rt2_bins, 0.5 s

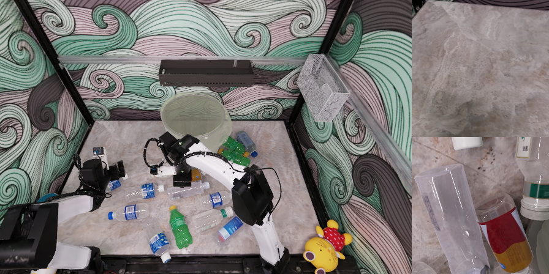R 307 20 133, 17 11 -98, 98 6 18, 75. L 384 335 112, 88 15 -46, 16 -99 -1, 94. Camera -128 -64 881, 65 -1 -76, -1 -100 1

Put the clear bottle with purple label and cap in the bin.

0 131 139 126 122 141 149 53 128 128 128 128 128 128 0
